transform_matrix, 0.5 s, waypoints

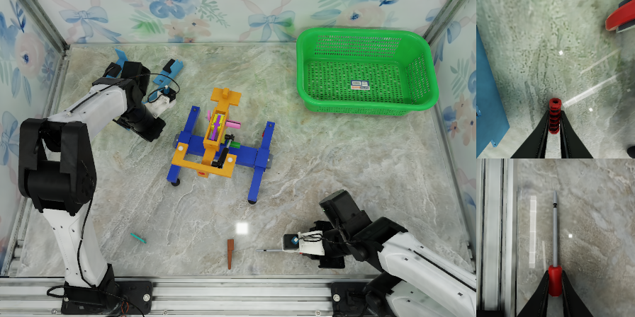R 110 -159 14, -1 44 -90, 100 1 -1, 17. L 428 247 16, 11 -8 -99, -60 -80 0, 17. Camera -2 0 844, 39 1 -92, 0 -100 -1
right matrix: -0.010 1.000 -0.013 0.110 0.898 0.015 0.439 -0.159 0.439 -0.007 -0.898 0.014; gripper: 0.017
left matrix: 0.796 -0.595 0.108 0.428 -0.590 -0.803 -0.080 0.247 0.135 0.000 -0.991 0.016; gripper: 0.017

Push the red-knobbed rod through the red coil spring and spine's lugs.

right matrix: -0.003 1.000 -0.012 0.108 0.903 0.008 0.430 -0.158 0.430 -0.009 -0.903 0.043; gripper: 0.000
left matrix: 0.797 -0.594 0.110 0.426 -0.588 -0.805 -0.083 0.246 0.138 0.002 -0.990 0.046; gripper: 0.000
